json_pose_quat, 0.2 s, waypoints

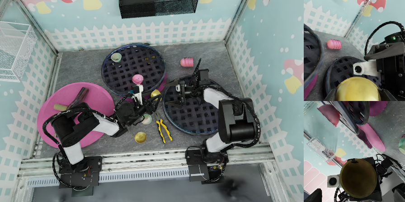R 283 -132 148, 11 97 -22, -69 -9 -72, 91. L 278 -75 149, 66 -75 -1, -63 -57 52, 55. Camera -139 -50 899, 46 -1 -89, -6 -100 -2
{"right": {"position": [0.283, -0.132, 0.148], "rotation": [0.593, -0.712, 0.322, 0.193], "gripper": 0.091}, "left": {"position": [0.278, -0.075, 0.149], "rotation": [0.453, 0.702, -0.103, 0.540], "gripper": 0.055}}

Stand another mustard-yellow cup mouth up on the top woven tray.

{"right": {"position": [0.278, -0.130, 0.160], "rotation": [0.609, -0.703, 0.304, 0.204], "gripper": 0.092}, "left": {"rotation": [0.452, 0.703, -0.107, 0.538], "gripper": 0.045}}
